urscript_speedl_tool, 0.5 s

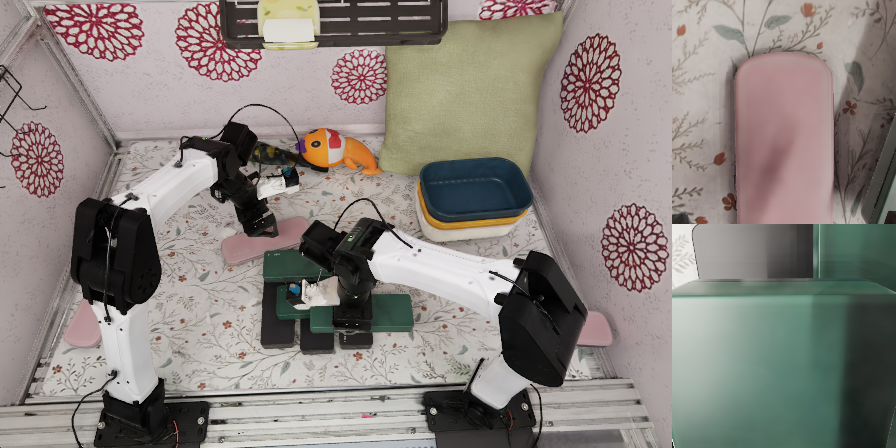R 23 735 308, -6 100 0, 0 0 100, 69. L -155 736 537, 35 93 12, 34 -1 -94, 92. Camera 838, 0 82 57, 100 0 0

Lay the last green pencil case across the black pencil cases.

speedl(in_tool([0.144, -0.082, 0.037, 0.07, -0.07, -0.13]), a=5) # right
rq_move(178) # right
speedl(in_tool([-0.002, 0.002, -0.001, 0.00, 0.00, 0.00]), a=5) # left
rq_move(0) # left
